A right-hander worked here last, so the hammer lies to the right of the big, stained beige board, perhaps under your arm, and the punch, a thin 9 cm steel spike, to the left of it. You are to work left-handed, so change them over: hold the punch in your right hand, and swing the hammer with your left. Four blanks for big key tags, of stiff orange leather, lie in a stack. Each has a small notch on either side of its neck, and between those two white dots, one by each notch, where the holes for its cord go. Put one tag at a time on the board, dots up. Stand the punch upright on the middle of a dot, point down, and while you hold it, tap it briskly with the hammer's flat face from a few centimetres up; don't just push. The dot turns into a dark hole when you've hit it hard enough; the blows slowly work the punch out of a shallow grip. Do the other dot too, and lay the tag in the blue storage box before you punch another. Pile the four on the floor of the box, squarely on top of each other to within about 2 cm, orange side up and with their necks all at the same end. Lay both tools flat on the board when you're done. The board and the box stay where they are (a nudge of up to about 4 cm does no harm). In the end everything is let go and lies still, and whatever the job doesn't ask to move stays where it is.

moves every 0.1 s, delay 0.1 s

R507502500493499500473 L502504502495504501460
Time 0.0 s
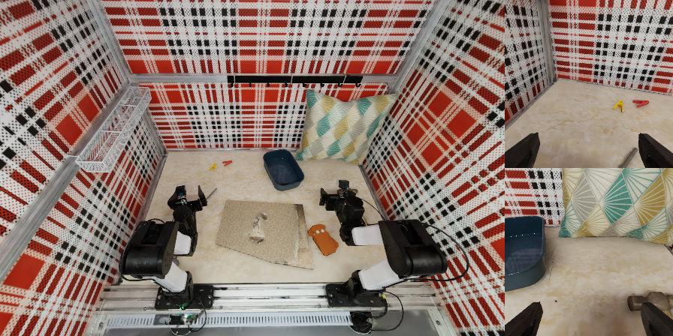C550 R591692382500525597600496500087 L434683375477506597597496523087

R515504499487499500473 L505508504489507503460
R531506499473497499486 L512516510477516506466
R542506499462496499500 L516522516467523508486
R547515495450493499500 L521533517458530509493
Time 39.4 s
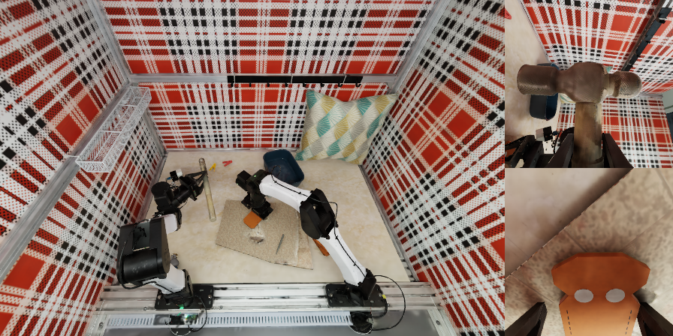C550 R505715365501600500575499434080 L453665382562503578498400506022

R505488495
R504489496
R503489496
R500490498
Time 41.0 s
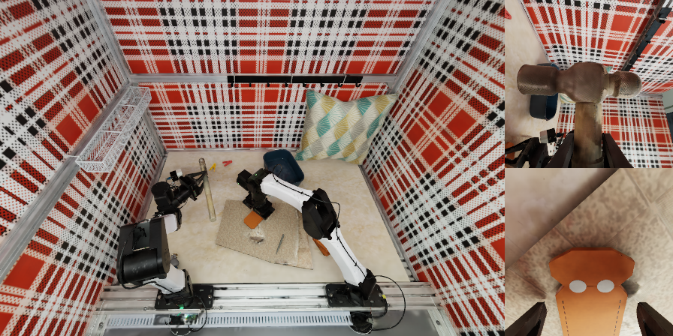C550 R507712364502600499575498434080 L453665382562503578498400506022

R501502499
R501502499
R501502499
R501502499
R502502499
R501502499
R501502499
R504493495500499499461
R507483492500499499461
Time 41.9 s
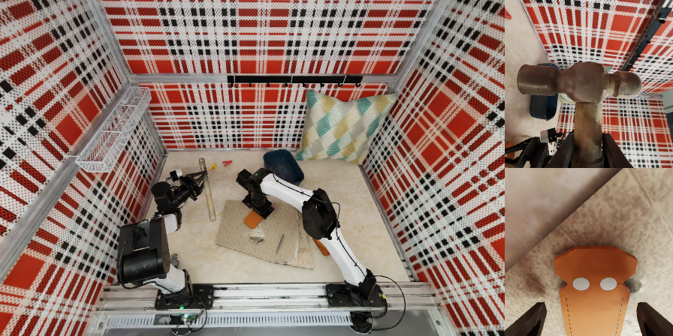C550 R506712364502600499575499434061 L453665382562503578498400506022

R519479476502496498479
R529477462504492497500
R538484447507487495500
R534490446511483496500
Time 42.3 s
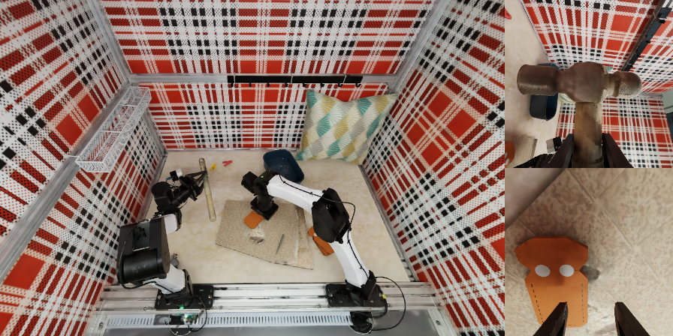C550 R517706352505600499578495437041 L453665382562503578498400506022

R532498447512481496500
R532502451513481496500
R524503466512485497500
R517502478511489497500
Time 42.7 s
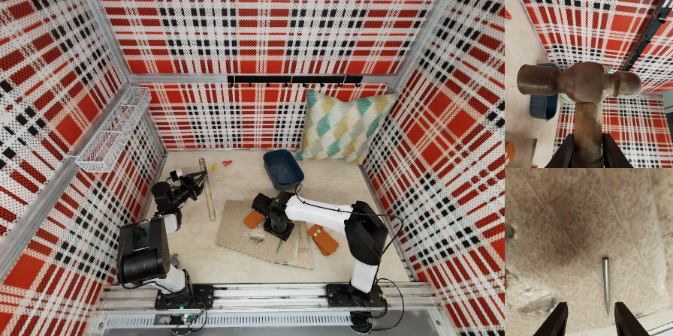C550 R529705331508599508588496453041 L453665382562503578498400506022

R506501495508494498500
R503503502506497498500
R502503505504498498500
R502504504503498498500
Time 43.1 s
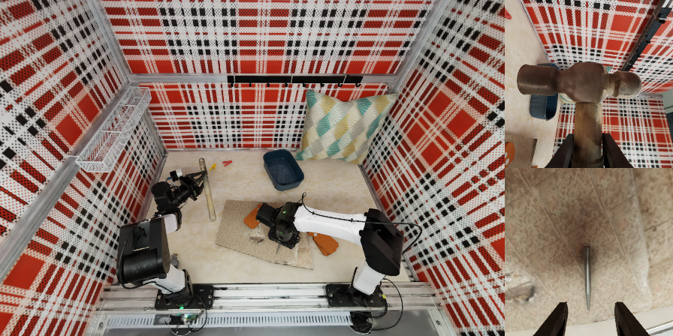C550 R530704329507599513590499457041 L453665382562503578498400506022

R503503502502498498500
R503503502502499497500
R503503501502499498500
R502502501
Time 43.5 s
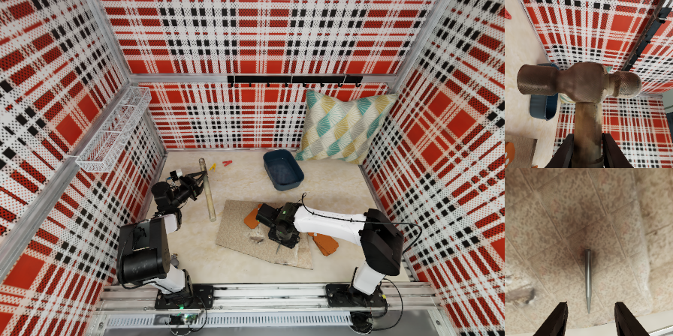C550 R531705329508598515590499457041 L453665382562503578498400506022

R501502500
hold
hold
hold
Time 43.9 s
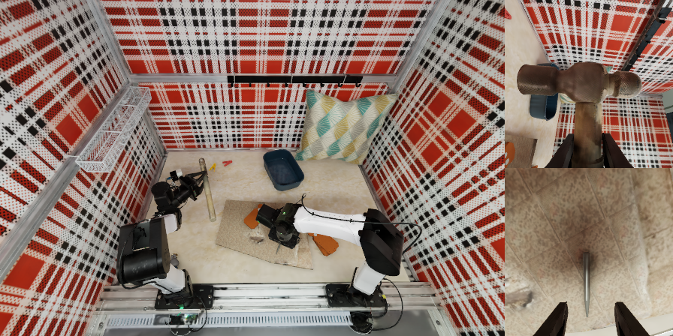C550 R531705330509598516591499458041 L453665382562503578498400506022

R500510504493500503484
R500521509486500506484
R499527508484499507492
R499531505485499506500
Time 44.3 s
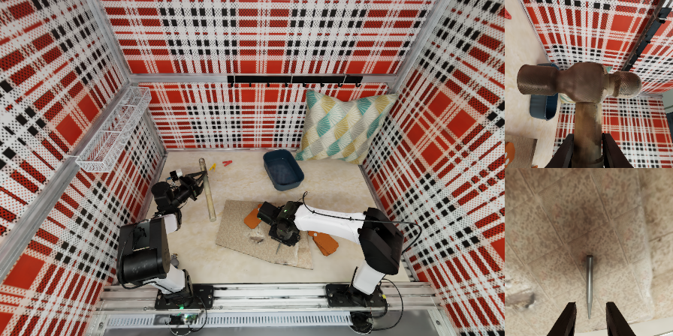C550 R532708333506599510590499457025 L453665382562503578498400506022

R495526498489498505500
R494522495492498504500
R495517496494499502500
R497515496495500501500
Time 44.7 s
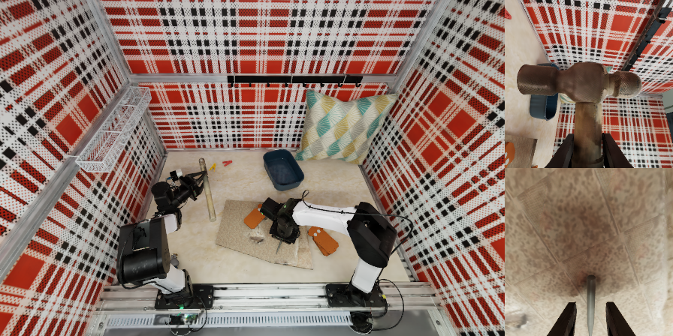C550 R531713333502600504591499459025 L453665382562503578498400506022

R499512497496500501500
R500510497496501501500
R500509497496501500500
R500507497496501500500
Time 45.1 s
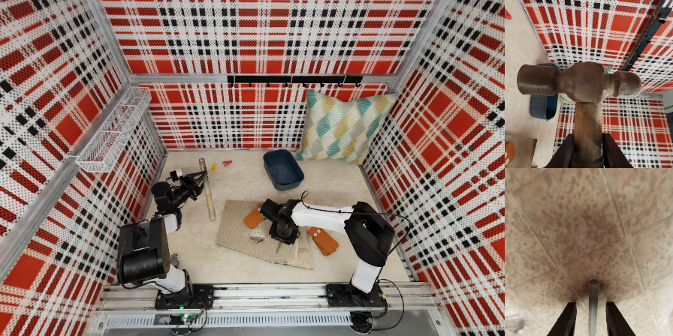C550 R531714333502600504592500460025 L453665382562503578498400506022

R500507497496501500500
R500507497496501500500
R500506497496501500500
R500504498
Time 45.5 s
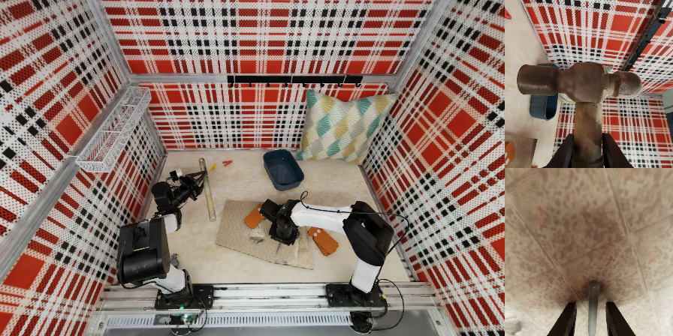C550 R531715332502600502592499460025 L453665382562503578498400506022

R500503499
R500502499
R500502499
R500502499
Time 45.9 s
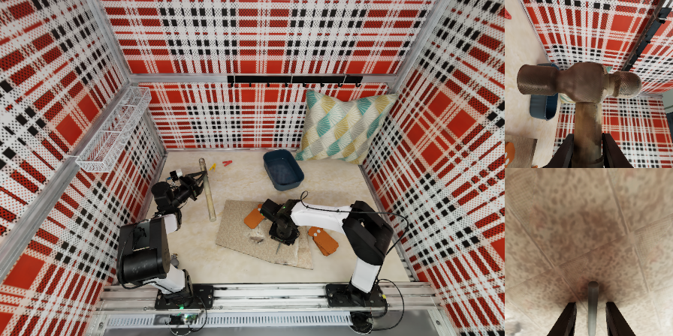C550 R531715332501600501591499459025 L453665382562503578498400506022

R500502499
R500502499
R500502499
R500502499
R500502499
R500502499
R500502500500500500475
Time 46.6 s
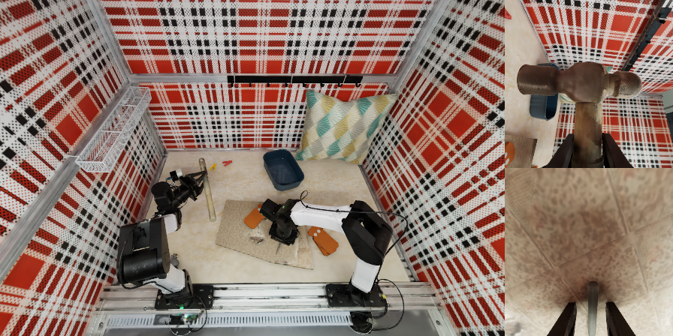C550 R531715332502600500591499459025 L453665382562503578498400506022

R500502500500500500475
R504502498499500498491
R503502498499500499493
R503502498500500499493
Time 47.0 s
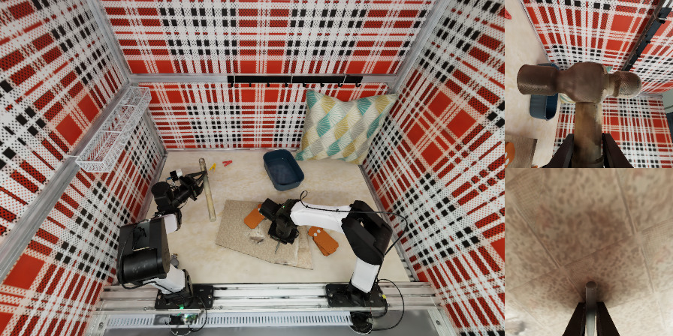C550 R530716333500600501591500459008 L453665382562503578498400506022

R503502498499500499493
R503502498
R503502498
R503502498
R503502498
R503502498
R503502498
R503502498
R504502498
R503502498
R503502498
R503502498
R503502498
R503502498
R503491498
R503481498500499499493
R501464506509491504493
R497447515519483510493
R490438527531473519493
R488436535540466524493
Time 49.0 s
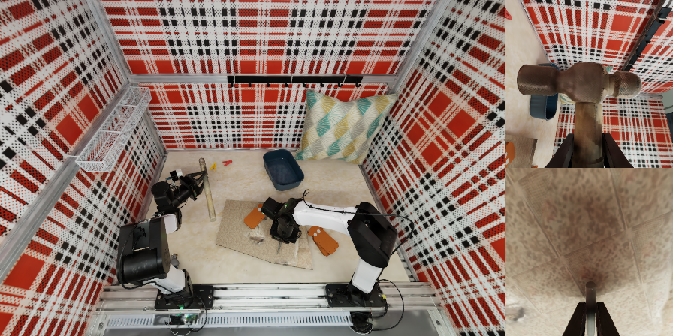C550 R531708333495600507595507470008 L453665382562503578498400506022

R483451540544462525493 L508500497500503500490
R478462545547461526493 L516499493500505500490
R470467548550460527493 L534498485500512500490
R464462549552458531493 L551496477500518500490
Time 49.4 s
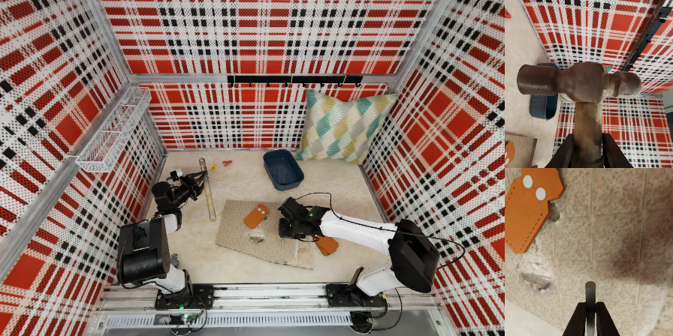C550 R533706339468590530595530510008 L455665381564503577498400506022

R458453550554457534493 L564494470500522500490
R455444550557456537493 L567493466500524500490
R453439548559455538493 L566495465499525500490
R455440542559454537493 L564497466498524500490
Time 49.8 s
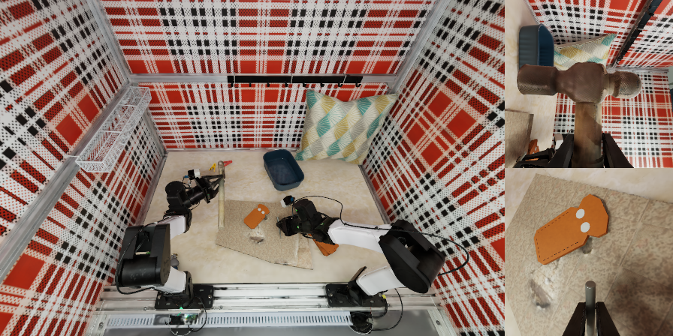C550 R527708350433564538572543554008 L476662373580502560500400504022

R460439537561454536493 L560499467497523500490
R466440532561455535493 L558497468498522500490
R472444527557462531493 L549496471499518500490
R478449521553468527493 L543496474500515500490
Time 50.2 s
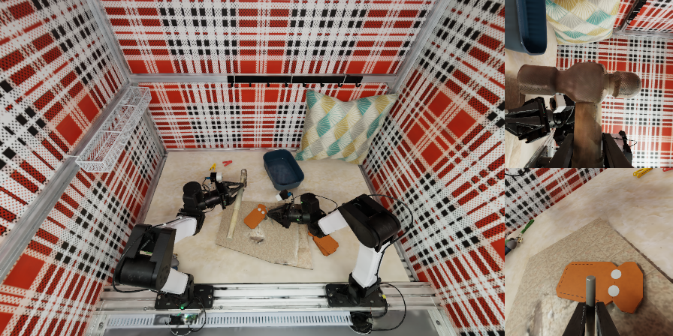C550 R518705363406524522530533589008 L495663363592503539501400506022

R484459510542478520493 L535498478500511500490
R488467503532485514493 L531500480500508500490
R492472499523491510493 L523500486500505500490
R494475500518494508493 L516501490
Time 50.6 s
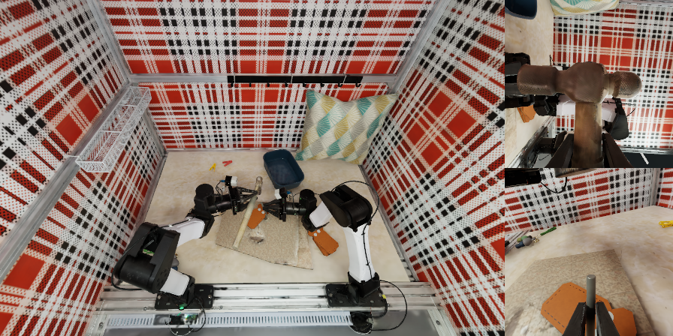C550 R514704366401507510511514598008 L506663356596503527502400506022

R496475502515497506493 L508501496
R497476503513498505493 L504501499
R497476503512499505493 L502501499
R497476503511499505493 L502501498
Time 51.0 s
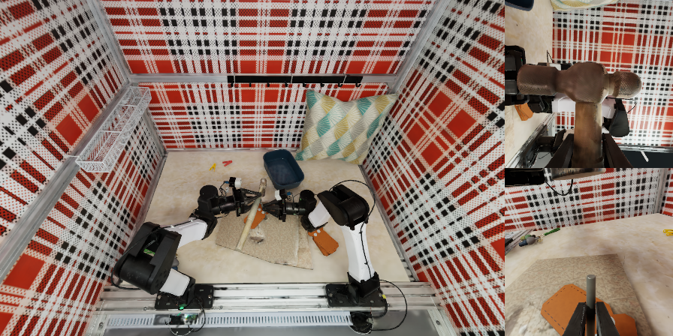C550 R514703365400505508508511599008 L507663355596503528502400506022

R497477503511499504493 L502501498
R497478503510499504493 L502501498
R498480503509499504493 L501500498
R499482503507500503493
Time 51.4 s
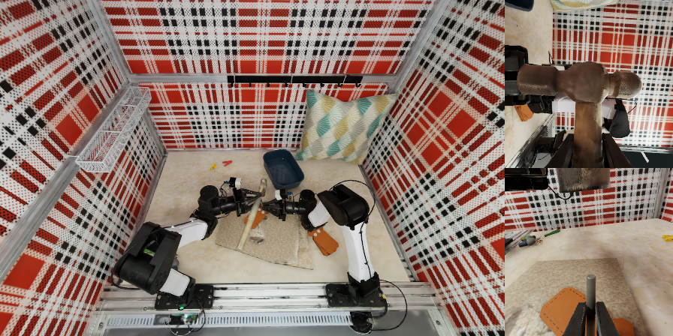C550 R513701366400502507508506600008 L508663355596503528502400506022

R499487502505500502493
R499491501
R500492501
R500493501
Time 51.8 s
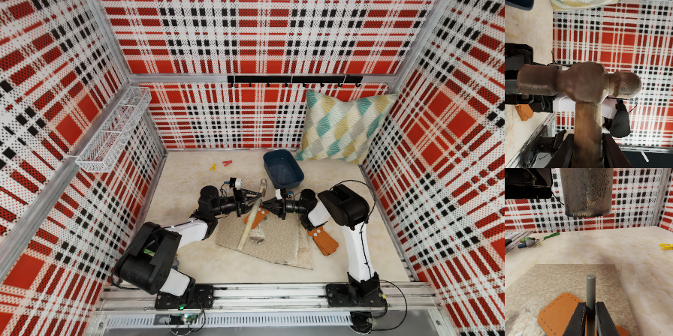C550 R513699366400500507507503600008 L508663355596503528502400506022

R500496500
hold
hold
R500502500
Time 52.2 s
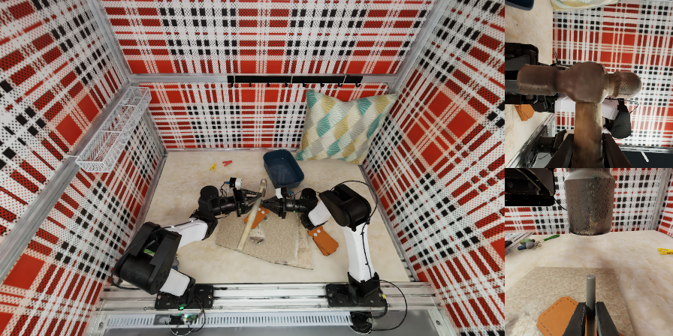C550 R513697367400500507507502600008 L508663355596503528502400506022

R500502500
R500502500
R500502500
R500502500
R500502500
R500502500
R500502500
L497500503
L494500505500498500490
R509500499498502498494 L485500512500495500490
R517499498497503497494 L478500518500492500490
R526499495492509491493 L471500523500490500490
R533499495488514487493 L471500523500490500490
R530505493482521480493 L478500517500493500490
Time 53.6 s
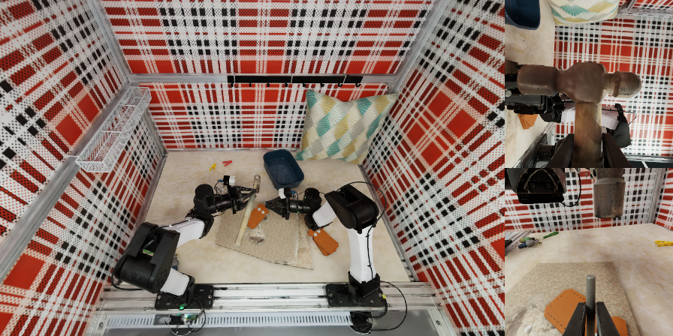C550 R519695364401507513514507599008 L500663361593503537501400506022

R525516494477527474493 L484500512500495500490
R523529494471531470493 L492500507
R523540492466533467493 L495500504
R526546490464534466493 L497500502
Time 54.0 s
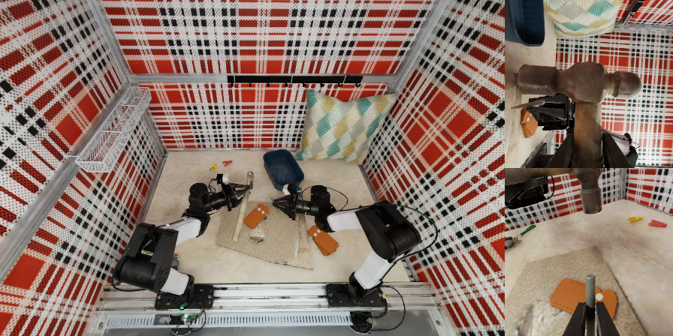C550 R525692363412531536542516590008 L497663363591503541501400507022

R530547489463536465493 L498500502
R532540491465537465493 L498500502
R534533490466537465494 L498500502
R536530488467538465494 L498500502
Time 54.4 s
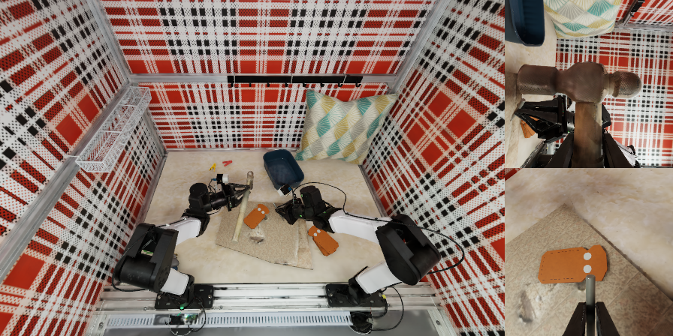C550 R530700360441568543572522566008 L497663364591503541501400507022

R538529485468538465493 L498500502
R538534482468537466493
R540538479469535466493
R535541480476527474493
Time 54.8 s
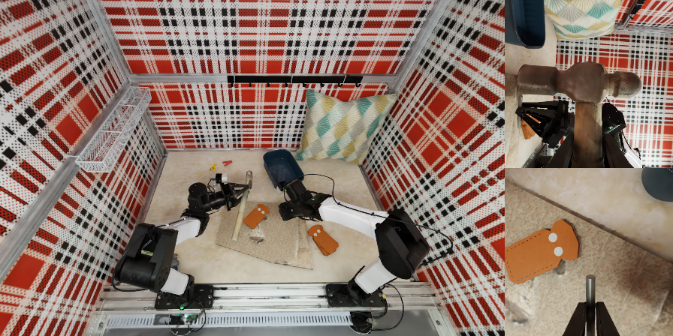C550 R535703358476591534593511534008 L496663364591503542501400507022

R528541482484518481493
R520535486490511488493
R512529491495506492493
R508523493496504494493
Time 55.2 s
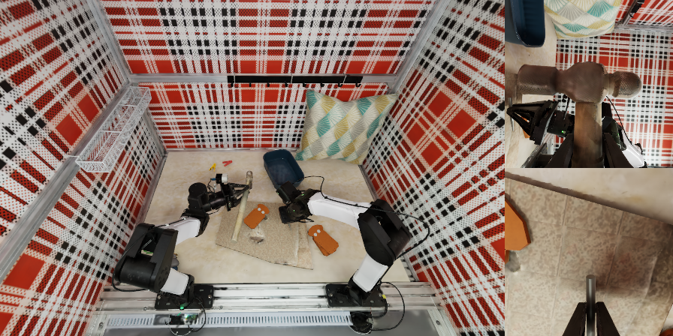C550 R540711355493596525598502520008 L496664364591503541501400507022

R506520495497503495493
R504516497498502496493
R504514497499501496493 L500498501
R504513496498501496493 L501498501
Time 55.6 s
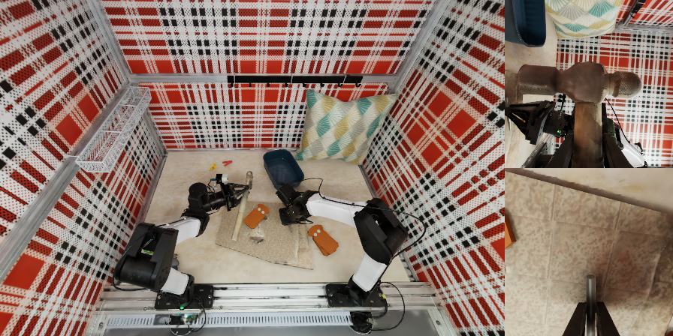C550 R541713355494597525598502519008 L496664364591504541501400507022

R504512496498501496493 L500498501
R504512496498501496493 L500498501
R504512496498501496493
R504510496498501497493
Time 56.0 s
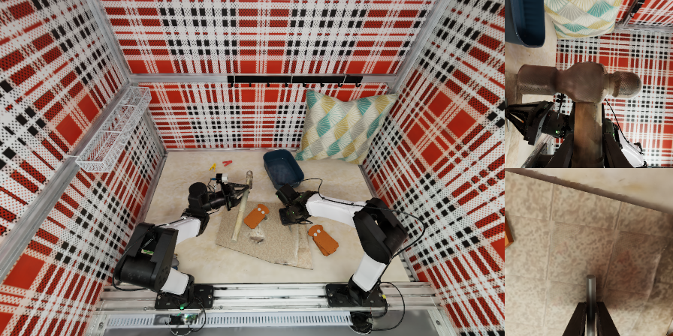C550 R541714355495597524598500519008 L496663364591503541501400507022

R503507497
R502503499
R502503499
R502503499
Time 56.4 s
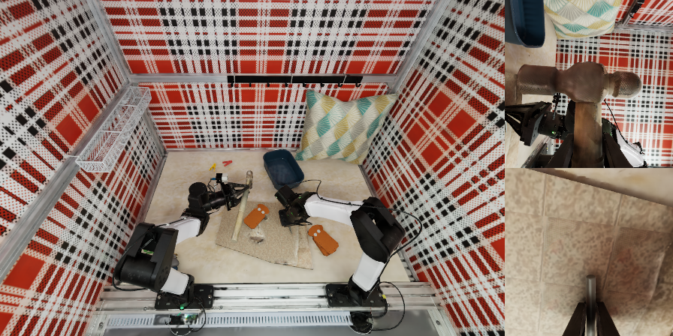C550 R541715354496597524598499518008 L496663364591503541501400507022

R502502499
R502502499
R502502499
R502502499
R502502499
R502502499
R502502499
R501502499500500499519
R501502499500500499519
R501501499500500499516
R495501498
R494501498498499503500
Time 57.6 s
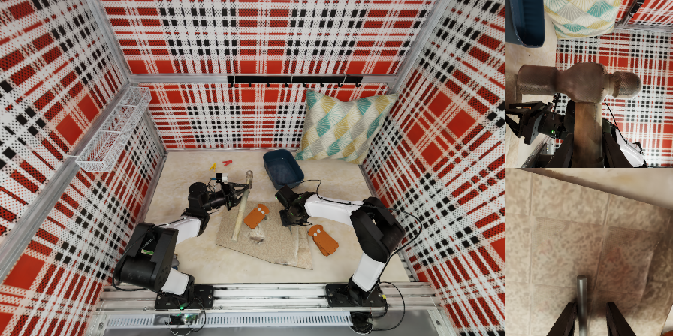C550 R543715354500597525598496517026 L496663364591503541501400507022

R494501498498499503500
R494501498498499503500
R494501498498499503500
R494501499496499503500
R493501499493499502500
R493501500487499501500
R491500501482499501500
R491500501480499501500
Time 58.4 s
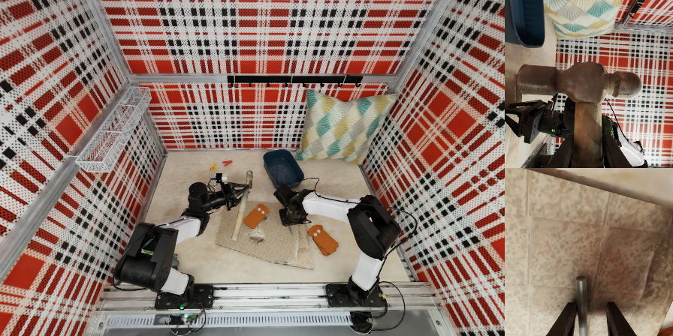C550 R543715355503599516598494517026 L496663364591503541501400507022

R491501500481499502500
R492502499487499503500
R492503498493498504500
R492503499497498504500
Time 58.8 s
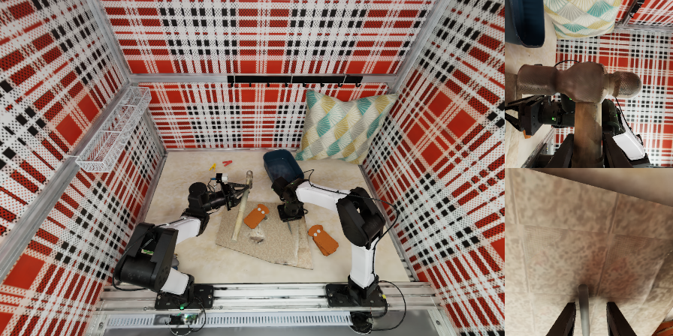C550 R542715355505600502598495517026 L496663364591503541501400507022

R492503499498498504500
R493503499498498504500
R493503499498498503500
R493503499498498503500
R493503499498498504500
R493503500498498504500
R493503500498498504500
R493503499498498503500
R493503499498498503500
R493503499498498504500
R493503500498499504500
R493503499498498504500
R493503499498498503474
R493503499498498503474
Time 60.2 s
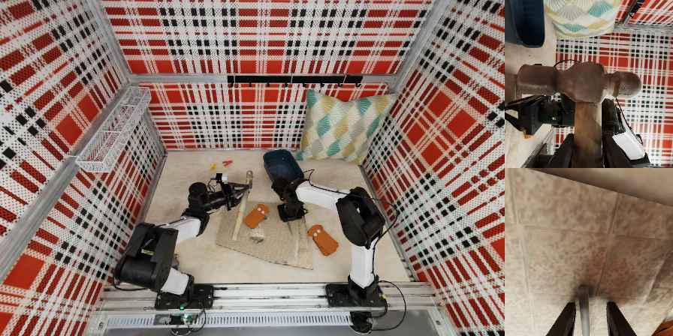C550 R541715356502600502598497517010 L496663364591503541501400507022

R496502500498499502491
R497502499498499501494
R497502499498499501494
R497502499498499502493
R497502499
R497502499
R498502499
R498502499
R498491498
R498481498
R494462501504494507493
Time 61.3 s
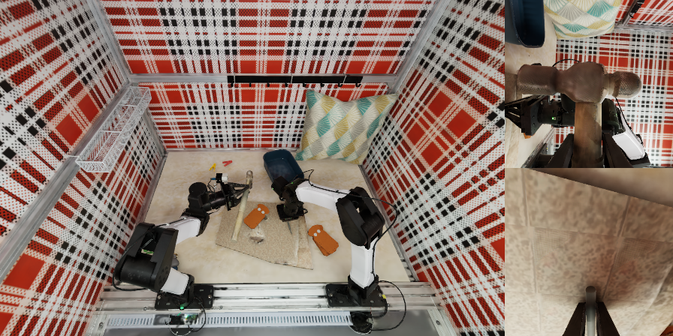C550 R541715355502600501598497517008 L496663364591503541501400506022

R492443504510489513493
R488428508519482523494
R485418510526477530494
R481427512529474533494
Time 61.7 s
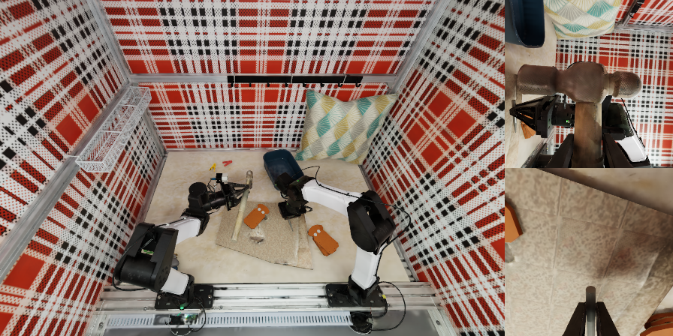C550 R541703355489599510595508529008 L496663364591503541501400506022

R475440515531472534494
R469454517531471535493
R465460518533470536493
R462458520536470538493
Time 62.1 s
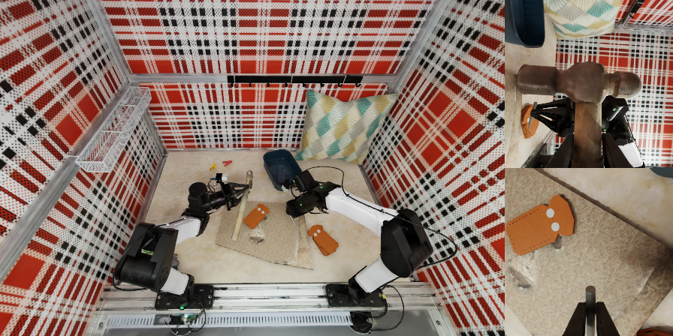C550 R539697356458588523582525552008 L496663364591503541501400506022

R459452521539469539493
R459445522541469540493
R459440522543469541493
R460440520543469541493
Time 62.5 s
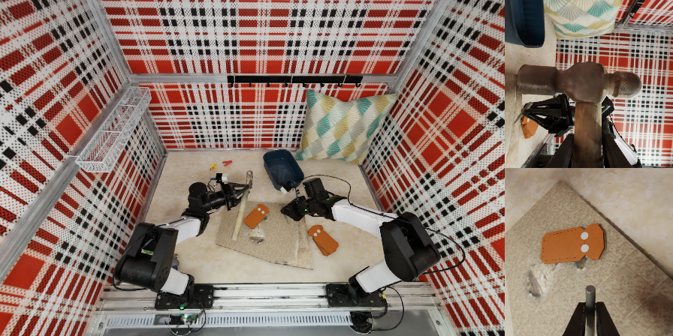C550 R532696360428563529558532575008 L496663364591503541501400506022

R463445516542468540493
R466448512541469538493
R469446509542470538493
R472452505538475533493
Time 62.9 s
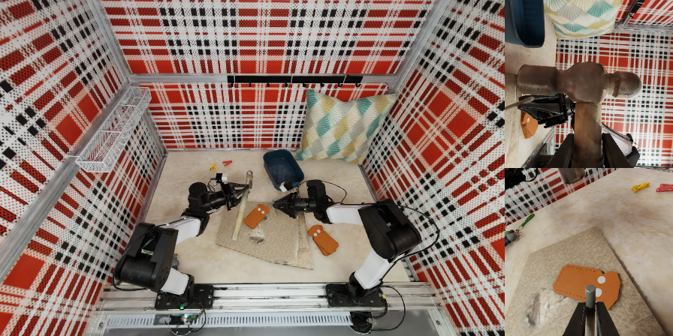C550 R523696366407529521529525592008 L496663364591503541501400506022

R476460501533479527493
R479469500528485520493 L505499498500501500490
R479477502523489515493 L509499496500502500490
R482484501519493511493 L519498492500505500490
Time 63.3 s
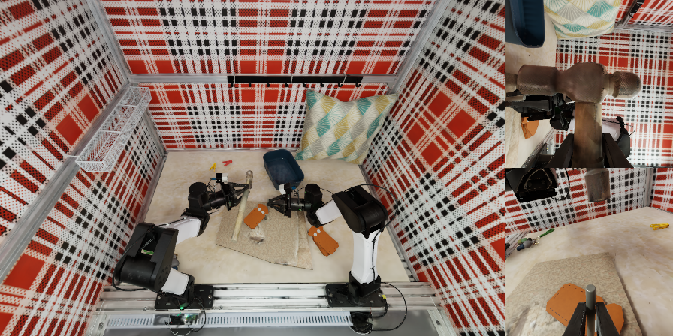C550 R518698368401508512513513598008 L496663364591503541501400506022

R483490499515494508493 L527498487500508500490
R489489499512495506493 L531503482500510500490
R492492500509496505493 L531510480499511501490
R494493500507497503493 L523514484498508501490
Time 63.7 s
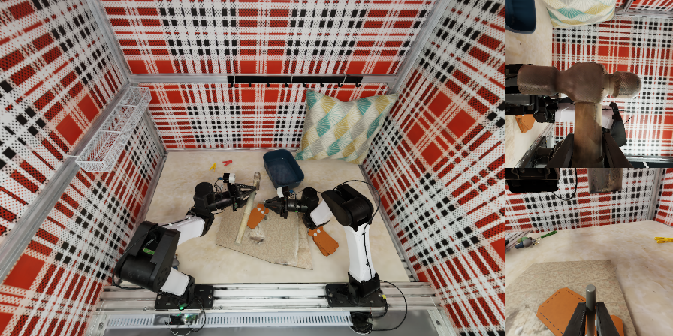C550 R515700368400502509509506599008 L505663359595503532501400506022

R494495500505498502493 L517512487499506501490
R494495500503498501493 L509506492501503500490
R494495500503498501493 L505503494
R494495501502498501493 L503503496
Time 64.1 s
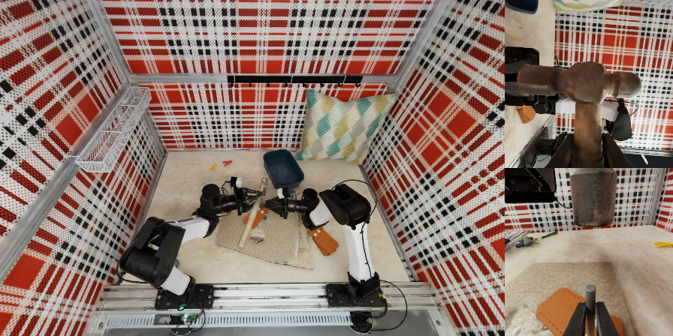C550 R515700368400501509509503600008 L509665357596504528502400507022

R495495501 L503504496
R495495501 L503505496
R495495501 L502505496
R495495500 L501506497
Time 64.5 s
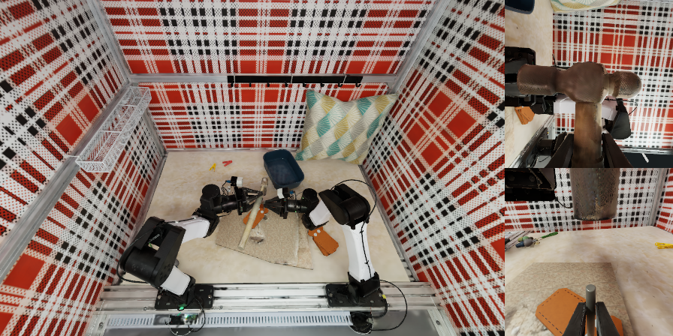C550 R515700368400501508508503600008 L509664357596503528501400506022

R497495500 L500505497
R498495500 L500505498
R499496500 L500504498
R500496500 L500502499
